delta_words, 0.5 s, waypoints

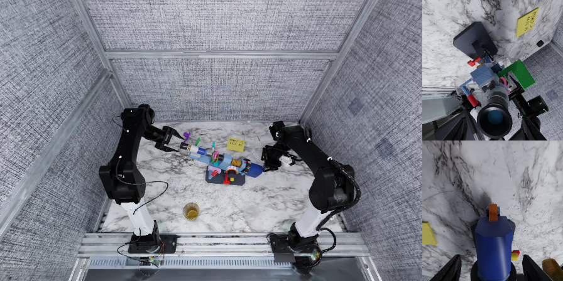R 260 740 451, -25 97 1, -9 -1 -100, 61. L -144 619 481, 73 68 7, 37 -48 80, 55. Camera 878, 0 78 63, 100 0 0

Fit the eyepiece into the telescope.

R near 1 tipaway 1 open 1 L right 7 down 7 away 4 tipnear 7 ccw 3 tipright 8 open 1
